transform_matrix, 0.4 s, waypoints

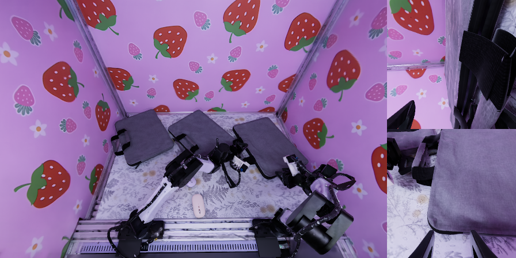R 233 -381 98, 69 31 -65, 38 -92 -4, 44. L 385 -224 64, 43 -88 -19, -10 17 -98, 93. Camera -123 63 879, 64 0 -77, -1 -100 -1
right matrix: 0.615 0.379 0.691 0.233 0.217 -0.924 0.314 -0.381 0.758 -0.043 -0.650 0.098; gripper: 0.044
left matrix: -0.899 -0.100 0.427 0.385 -0.438 0.167 -0.883 -0.224 0.017 -0.981 -0.193 0.064; gripper: 0.093

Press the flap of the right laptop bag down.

right matrix: 0.622 0.315 0.717 0.297 0.195 -0.949 0.247 -0.413 0.758 -0.014 -0.652 0.102; gripper: 0.023
left matrix: -0.899 -0.092 0.429 0.386 -0.438 0.165 -0.884 -0.225 0.011 -0.982 -0.189 0.070; gripper: 0.094
